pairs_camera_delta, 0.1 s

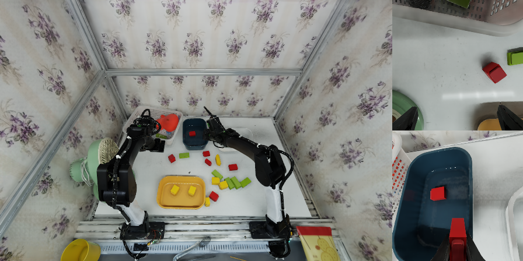R 69 24 989, -26 -4 96, 96 10 26, 15. L -236 105 886, 0 42 91, 100 4 -1, 89. Camera 889, 1 -64 -77

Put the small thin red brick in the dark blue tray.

R: position x=-43 y=-44 z=+13 rotation rx=+12.0 ry=-5.4 rz=-4.3 grip=-15 | L: position x=+0 y=+0 z=+0 rotation rx=-0.1 ry=+0.0 rz=+0.1
